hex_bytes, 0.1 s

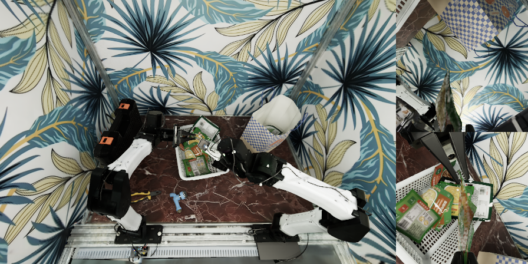R 76 552 357, -38 56 74, 46 -57 68, 3. L -11 598 449, 98 16 6, 6 -67 74, 10. Camera 880, 2 78 62, 100 -2 0

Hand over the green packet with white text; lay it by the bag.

8108107FB7F780D80AFFF8077FD7FC800800800AED
